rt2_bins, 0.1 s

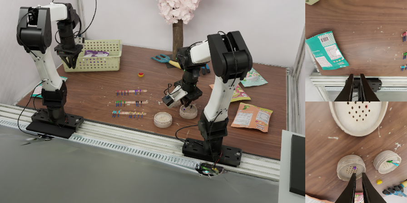R 203 -159 55, 21 14 -97, 57 79 24, 15. L 212 343 141, 4 0 -100, -1 -100 0, 15. Camera -916 -390 828, 79 26 -56, 31 -95 0

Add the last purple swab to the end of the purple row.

0 127 127 125 126 131 128 210 128 128 128 128 128 128 210
